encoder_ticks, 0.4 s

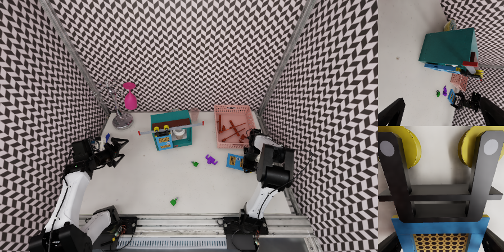R joints -14 106 65 -49 -1 91, 308 -378 15, -1 1 -100, -97 26 1, 93. L joints 17 57 45 -31 43 -47, 295 275 206, 71 -49 -50, 31 -42 85, 93. Camera -119 -55 878, 64 1 -77, 0 -100 -1
1892,3249,2792,1485,2040,3085,93,2241,2698,2555,1700,2536,1511,93

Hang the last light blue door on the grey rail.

1892,3249,2792,1485,2040,3085,52,2241,2698,2555,1700,2536,1511,94
